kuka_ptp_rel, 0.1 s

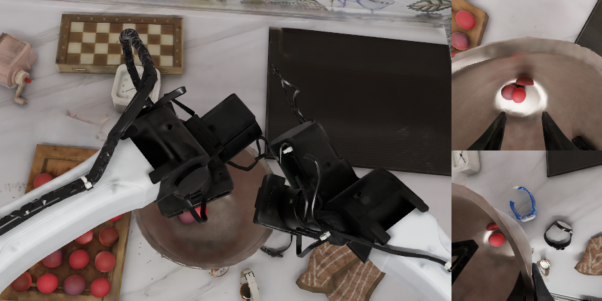R joints 33 72 59 -54 -3 47, 232 -137 160, 30 26 -92, -18 -93 -32, 8. L joints -54 111 102 -67 -4 -74, 261 -32 158, 20 -13 -97, 34 -92 19, 46. Camera -4 -7 863, 42 -9 -90, -4 -100 8

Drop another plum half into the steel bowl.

R: GRIP(0.0)
L: PTP_REL {A1 1.52, A2 -0.83, A3 2.76, A4 -3.86, A5 0.56, A6 1.44}
L: GRIP(47.7)
